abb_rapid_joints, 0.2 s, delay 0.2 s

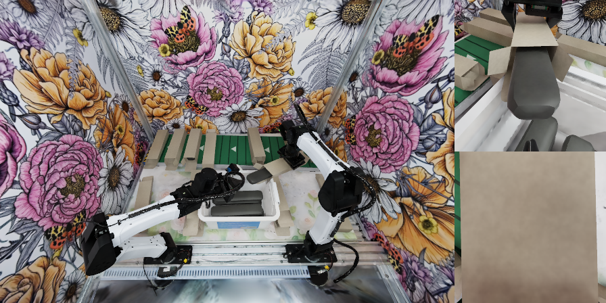R joints 12 102 96 -76 12 73, 356 -258 177, 21 -16 -96, -87 -49 -10, 70. L joints -52 63 42 0 7 3, 212 -9 231, 47 -81 -36, -87 -50 0, 0. Camera -176 30 853, 67 2 -74, 0 -100 -3
T_ROB_R: MoveAbsJ [12.3,101.6,96.2,-75.8,11.9,73.0], vmax, fine, tool0;
T_ROB_R: g_MoveTo 70.0;
T_ROB_L: MoveAbsJ [-52.5,63.3,42.4,0.2,6.8,2.6], vmax, fine, tool0;
T_ROB_L: g_MoveTo 0.0;

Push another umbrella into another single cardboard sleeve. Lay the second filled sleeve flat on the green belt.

T_ROB_R: MoveAbsJ [12.3,101.7,96.2,-75.8,11.9,73.0], vmax, fine, tool0;
T_ROB_R: g_MoveTo 63.4;
T_ROB_L: MoveAbsJ [-54.6,68.1,44.2,4.2,3.3,1.4], vmax, fine, tool0;
